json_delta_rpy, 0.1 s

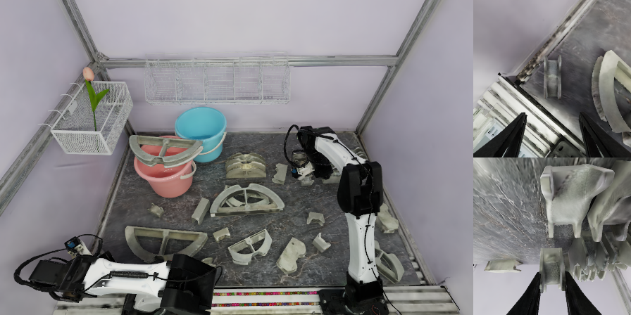R 439 -308 74, 2 -50 -86, 100 4 0, 32. L 79 470 95, 37 32 -87, 65 -76 -1, 71. Camera -122 62 864, 64 -1 -77, -1 -100 0

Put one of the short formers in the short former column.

{"right": {"position": {"x": -0.1, "y": 0.1, "z": -1.4}, "grip": 0.00}, "left": {"position": {"x": 0.3, "y": 1.1, "z": -1.2}}}
